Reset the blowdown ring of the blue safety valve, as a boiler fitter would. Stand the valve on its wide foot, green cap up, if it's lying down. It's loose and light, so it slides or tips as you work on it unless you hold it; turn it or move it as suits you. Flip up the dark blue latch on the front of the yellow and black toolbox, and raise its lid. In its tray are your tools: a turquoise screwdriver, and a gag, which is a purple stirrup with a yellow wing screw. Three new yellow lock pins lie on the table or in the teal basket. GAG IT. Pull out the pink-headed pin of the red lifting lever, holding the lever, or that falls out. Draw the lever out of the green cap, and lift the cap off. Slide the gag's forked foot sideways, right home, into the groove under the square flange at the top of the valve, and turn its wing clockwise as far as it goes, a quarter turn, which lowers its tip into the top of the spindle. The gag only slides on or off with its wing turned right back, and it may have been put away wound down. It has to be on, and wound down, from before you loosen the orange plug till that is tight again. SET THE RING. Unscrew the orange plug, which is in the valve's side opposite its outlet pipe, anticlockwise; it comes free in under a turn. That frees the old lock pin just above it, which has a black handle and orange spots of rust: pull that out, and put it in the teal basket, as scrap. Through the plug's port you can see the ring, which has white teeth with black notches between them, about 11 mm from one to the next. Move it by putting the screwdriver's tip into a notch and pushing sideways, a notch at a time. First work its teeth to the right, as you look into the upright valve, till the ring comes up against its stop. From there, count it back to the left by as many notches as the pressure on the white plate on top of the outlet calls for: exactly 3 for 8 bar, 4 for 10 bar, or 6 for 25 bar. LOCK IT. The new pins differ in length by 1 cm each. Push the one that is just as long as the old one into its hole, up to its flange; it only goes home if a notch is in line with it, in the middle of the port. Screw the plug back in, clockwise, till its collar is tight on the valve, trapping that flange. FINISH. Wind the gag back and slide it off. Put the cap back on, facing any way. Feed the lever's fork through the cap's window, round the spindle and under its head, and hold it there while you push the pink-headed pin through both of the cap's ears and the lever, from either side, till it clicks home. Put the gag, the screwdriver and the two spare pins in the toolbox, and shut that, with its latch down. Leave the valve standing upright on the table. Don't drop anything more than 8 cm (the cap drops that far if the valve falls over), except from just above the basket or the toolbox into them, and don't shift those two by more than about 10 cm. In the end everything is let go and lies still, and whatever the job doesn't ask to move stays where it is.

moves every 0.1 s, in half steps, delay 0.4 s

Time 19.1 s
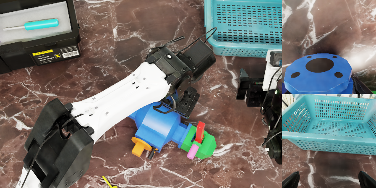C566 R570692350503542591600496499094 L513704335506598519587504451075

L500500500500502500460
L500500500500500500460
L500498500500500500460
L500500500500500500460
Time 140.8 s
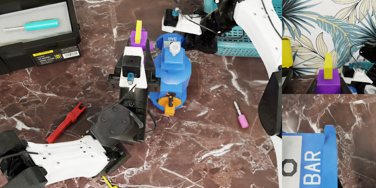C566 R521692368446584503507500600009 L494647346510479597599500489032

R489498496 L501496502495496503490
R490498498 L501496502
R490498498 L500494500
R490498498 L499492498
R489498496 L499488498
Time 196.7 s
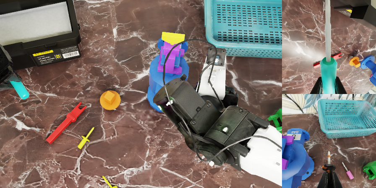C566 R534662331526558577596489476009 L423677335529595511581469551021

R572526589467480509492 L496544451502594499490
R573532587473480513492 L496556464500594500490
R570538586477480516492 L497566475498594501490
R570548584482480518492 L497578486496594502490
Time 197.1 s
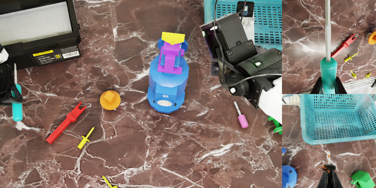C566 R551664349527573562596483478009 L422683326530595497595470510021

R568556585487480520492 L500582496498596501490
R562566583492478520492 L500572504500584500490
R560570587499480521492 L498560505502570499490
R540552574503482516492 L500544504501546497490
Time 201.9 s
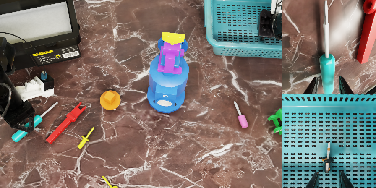C566 R583699387503589546600500492033 L420709321513595473567471432035

R406438461503430501500 L499472516578496455500
R385420460508416503500 L502490523582498454500
R378418459511408504500 L501498529584498453500
R378428455511406504500 L500494536589498455500
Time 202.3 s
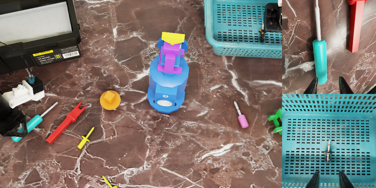C566 R582690384502587549600500496033 L418704316524596487568473432035

R381440451508404503500 L498490541594500456500
R380442454509404505500 L497484539598500459500
R379444456512404506500 L492488535597500462500
R380462454509404505500 L493494526594500461500
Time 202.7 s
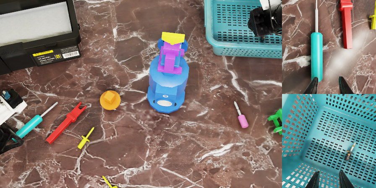C566 R567685380482587546594501534033 L417705312546587517569477431035

R382492448503404505500 L497494521570502475500
R382514444497404504500 L504488513548504490500
R384522440495404504500 L505482511530506503500
R387522437497404504500 L503482510521506503500
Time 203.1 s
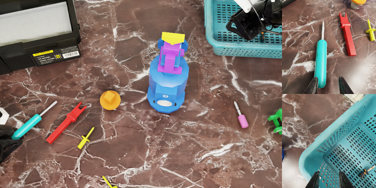C566 R550678376463584538570499572033 L415707314561561551571488430035

R422508444495430504500 L501482511517504503500
R458496449494458505500 L501484511514504502500
R486488458492480506500 L500488509512502503500
R495484462489490505500 L501490506510502502500
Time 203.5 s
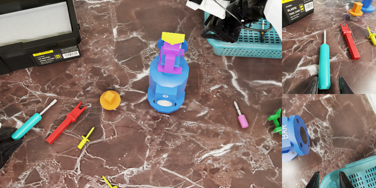C566 R533681373449584520530496595033 L415708315565545561571494430035

R494484465489494505500 L501494502
R494484465487496506500 L502496499
R496484469489496505500
R496484473491498504500
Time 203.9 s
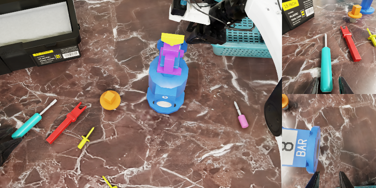C566 R525683371446584511508493599033 L415706316565542563570499428035

R495486480495498503500
R497486495
R499486503
R499486507506500499500
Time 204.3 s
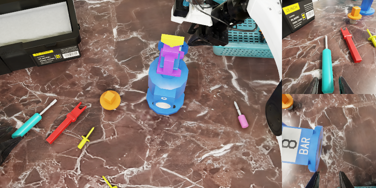C566 R525683369445583506507497600033 L415706316565541564569501428035

R499488507506500499500
R502492508
R502496508
R502496508
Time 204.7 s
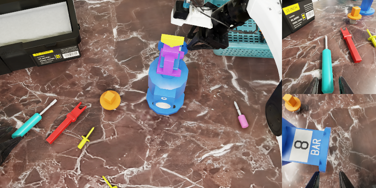C566 R525683366444582503506501600033 L415706316565541564569501428035

R502496508
R502498508
R503500505
R502502504
hold
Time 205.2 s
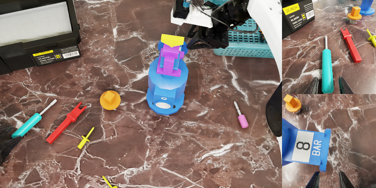C566 R525682366443582503506500600033 L415706316565541564569501428035

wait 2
R498518492497512499500 L503514505498494501500
R495530485494520501500 L505522511498490501500
R493534481491524500500 L504526513500490500500
R487528495496520502500 L496518524502490504500
R486526507500516500500 L493518523500492504500
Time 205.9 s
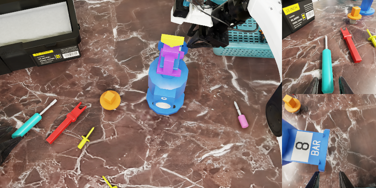C566 R525682367444582505507499600033 L415706316565541564570501428035

R487528504498514501500 L495516522499494503500
R490524503496512502500 L493514517499494503500
R492522502496508502500 L493514512
R492518502498506501500 L493512508
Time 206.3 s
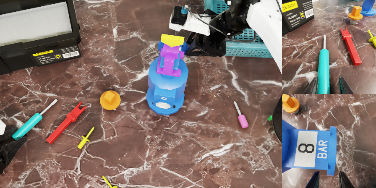C566 R524685363444583507514502599033 L418708316564540566571500430035

R491520500 L493512508
R489526496 L492512506
R491520495 L494512505
R493518495 L495510503
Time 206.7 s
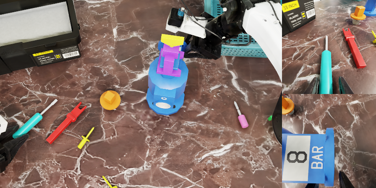C566 R522688364444583509518501598033 L418708318563540567572500431035

R495516494494502501500 L495504504
R497516493494502501500 L497502504
R497516493494502501500
R497514493494502501500
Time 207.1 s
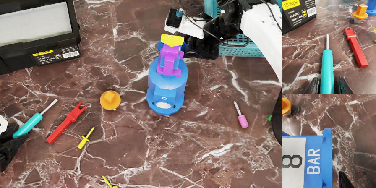C566 R521689365445583510519500598033 L418710319562540567573500432035

R497514493
R497512493
R498510496
R499506498
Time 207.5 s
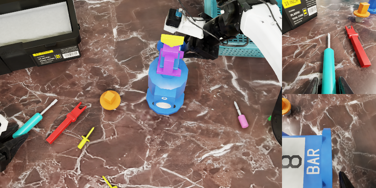C566 R521690365445583510519501598033 L417710319562541567573501432035

R500504500
R500504500
R500504500
R500504500
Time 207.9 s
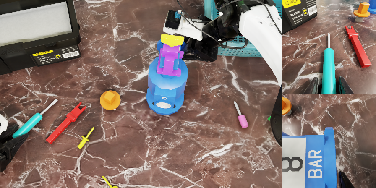C566 R521691364445583509520502598033 L417710319562541567573501432035

R500504500
R500504500
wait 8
R500502500500500500467 L499484498494502501495
R500502500500500500467 L499470498487502500495
R500502500499500498486 L497470499472506502500
R501500497499500498492 L497480495459508502500
R500500496499500498492 L499498485445508500500
R499500498500500500492 L505508473437508497500
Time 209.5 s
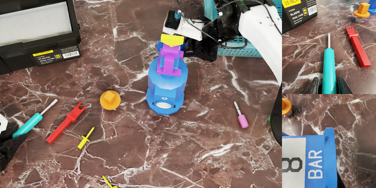C566 R521691364444583509520502598012 L417709319562542566573499432032

L508514465432508497500
R497502499499496498492 L509516463430510498500
R494502501499492498492 L507514463430510498500
R491502504500488500492 L505508464430510498500
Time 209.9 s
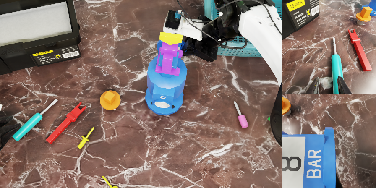C566 R521691364444583509519502598009 L414704323563552558571492430031

R487502504500484500492 L504506462437508499500
R485502501500482500492 L505506460444506498500
R487502500500486500492 L509508460457502499500
R489502496500490500492 L512510465470502497500
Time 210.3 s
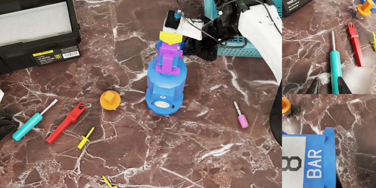C566 R521691365445583508518502598009 L414704324565566538567473431031

R489502496502494499492 L517512472479500497500
R490500498 L517514481486500498500
R490502498 L517516485488500499500
R490500498 L518518487490498498500
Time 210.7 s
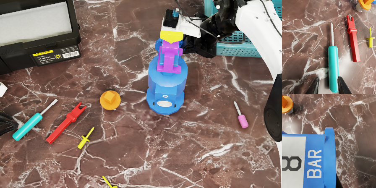C566 R520691365444583505513503599009 L414705322566572522565460436031

R492502497 L516522488491498500500
R493502499 L514522489493498499500
R497502499 L511518490493498499500
L506514490
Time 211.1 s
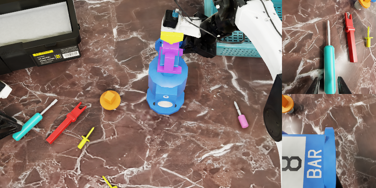C566 R520691365444583505512502599009 L416706321566573518565456437031

L504510489
L504508489
L505508487
L505508487
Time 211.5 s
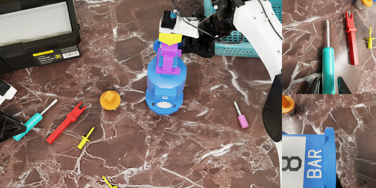C566 R519691365444583505510501599009 L418708321566573518565456438031

L505506487
L503504492
L502502495
hold
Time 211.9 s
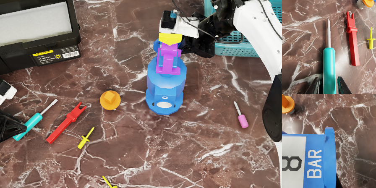C566 R519691365444583505510501599009 L418709321566573517565455439031

hold
L504504498500500500495
L506506499500500500495
L504504500500500500494
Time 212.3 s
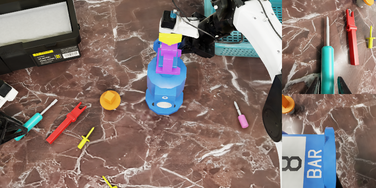C566 R519691365444583505510501599009 L418709320566573516565454440031

L500502504503500501494
L498500505503500501494
L498500505503500501494
L498500505503500501494
L498500505503500501495
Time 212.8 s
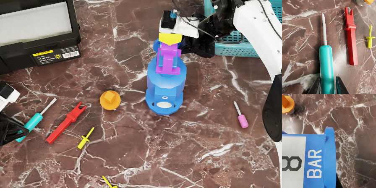C566 R519691365444583505510501599009 L419710319567573515565453440024

L498500505503500501495
L498500505503500501507
L498498505511500508500
L498494505518500518500
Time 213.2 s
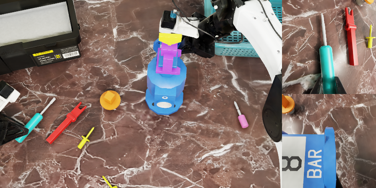C566 R519691365444583505510501599009 L419710319567573515565453440020

L499492503527500529500
L497490504534502537500
L493492508537500540500
L487494515538498542500
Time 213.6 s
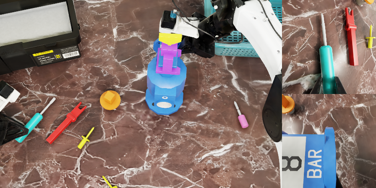C566 R519691365444583505510501599009 L419710319566573517566454440020

L483494519541496543500
L482496522541496544500
L480496523541496544500
L478498524542496546500
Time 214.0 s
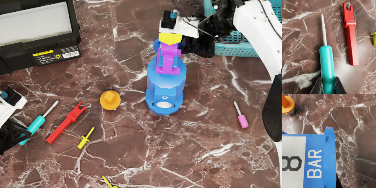C566 R519691365444583505510501599009 L421710317553580528570477433020

L476502525534494537500
L475508526525494528500
L472508525516494519500
L476506518510494515500
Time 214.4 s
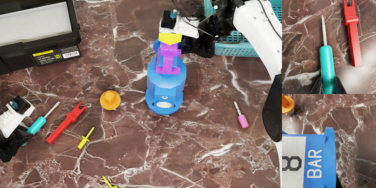C566 R519691365444583505510501599009 L422710317541582540572498430020

L478506510506494513500
L480506505503494512500
L482506504501494511500
L481506502500494509500
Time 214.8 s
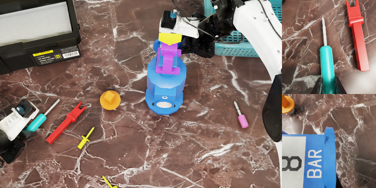C566 R519691365444583505510501599009 L422710319534580549571513431020

L483508502500494509500
L483506502500494509500
L492504502500494509517
L500500500499494507517
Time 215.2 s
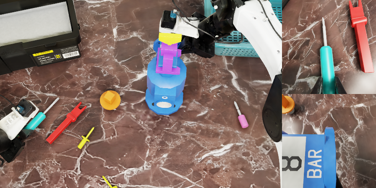C566 R519691365444583505510502599009 L421710320533580551571515431020

L504498500500496504511
L503490505
L499478507506498499500
L499468507509498496500
L500468504516498483500
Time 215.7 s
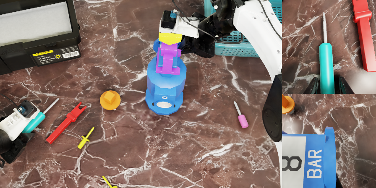C566 R519691365444583505510502599009 L421711319529582550571516432036

L502472504524498471500
L504480503529500459500
L511480508535504454500
L512474516542506453500
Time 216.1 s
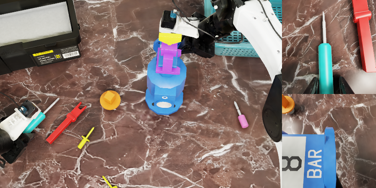C566 R519691365444583505510502599009 L421710319528582550572517433036

L514468520544508454500
L512468516544508454500
L509468514544508454500
L509468514537508466500
